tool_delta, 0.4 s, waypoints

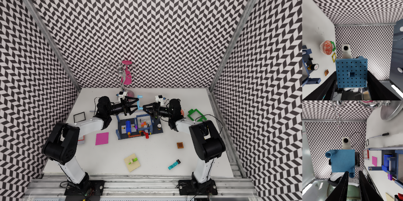R -42 669 488, -97 2 25, 2 100 0, 25. L -87 643 504, 95 -1 32, 0 -100 -2, 64. Camera 880, -1 77 63, 100 1 0

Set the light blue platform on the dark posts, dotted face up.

R495497457501498499501 L500500500500500500489
